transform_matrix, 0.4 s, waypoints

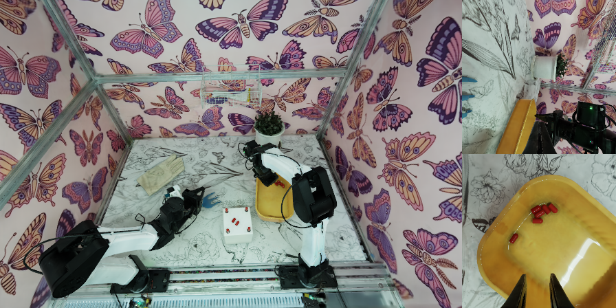R 368 -205 98, 18 -31 -93, -85 -53 1, 25. L 297 83 153, 86 -46 -22, 20 -11 97, 0. Camera -134 -38 874, 65 0 -76, -2 -100 -2
right matrix: 0.496 -0.849 0.183 0.368 -0.791 -0.529 -0.307 -0.205 0.357 0.007 -0.934 0.098; gripper: 0.025
left matrix: 0.468 0.197 0.862 0.297 0.884 -0.105 -0.456 0.083 0.001 0.975 -0.224 0.153; gripper: 0.000

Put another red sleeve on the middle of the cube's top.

right matrix: 0.469 -0.864 0.184 0.389 -0.795 -0.503 -0.338 -0.254 0.385 0.012 -0.923 0.046
left matrix: 0.468 0.195 0.862 0.297 0.884 -0.105 -0.456 0.083 0.001 0.975 -0.222 0.153
